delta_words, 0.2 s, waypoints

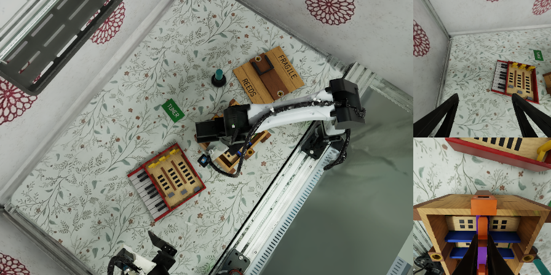R 60 887 152, -4 100 -5, -70 0 71, 13. L -173 757 -151, -57 64 51, 67 1 75, 89. Camera 985, 0 98 19, 100 0 0

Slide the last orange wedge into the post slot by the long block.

R left 4 down 2 near 2 tipleft 1 close 13 L right 0 tipaway 0 open 1
